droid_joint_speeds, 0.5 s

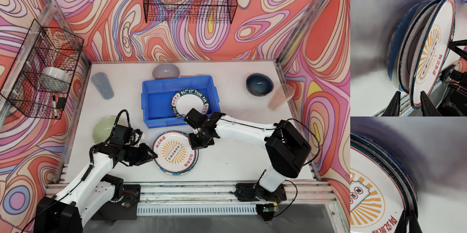R joints 50 99 62 -45 -7 38, 194 -39 45, -1 20 -98, 21 -96 -19, 3. L joints -17 52 23 -40 38 -35, 138 150 68, 9 -68 -73, 16 -71 68, 27. Camera -113 47 896, 48 1 -88, -1 -100 -1

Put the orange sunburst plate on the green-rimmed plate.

[0.00, 0.00, 0.00, 0.00, 0.00, 0.00, 0.97, -0.06, 0.04, -0.03, 0.10, -0.03, -0.06, 0.69]
